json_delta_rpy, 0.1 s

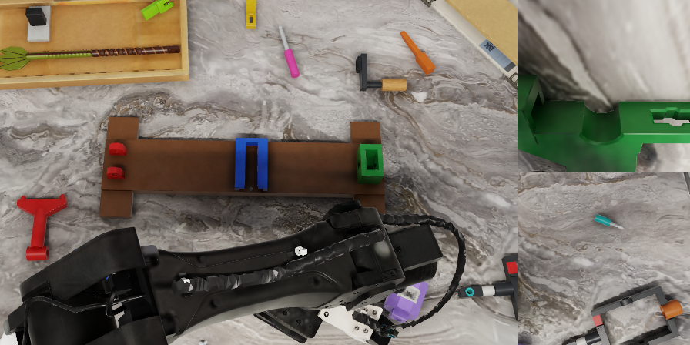R 212 -359 226, 48 -13 -87, -26 -97 0, 94. L 162 -58 21, 13 24 -96, -88 47 0, 57. Camera -4 -6 834, 36 -2 -93, 1 -100 3

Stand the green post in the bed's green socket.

{"left": {"grip": 0.60}}
